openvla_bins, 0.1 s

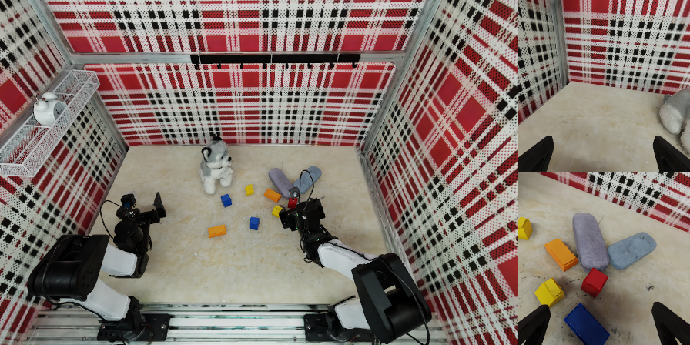R 142 120 912, -5 -38 92, 94 -33 -8, 94. L -401 92 890, -18 -74 64, 98 -18 6, 95. Camera 887, -1 -63 -78

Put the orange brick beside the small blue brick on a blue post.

117 129 127 120 129 117 161 128 128 128 128 128 128 255
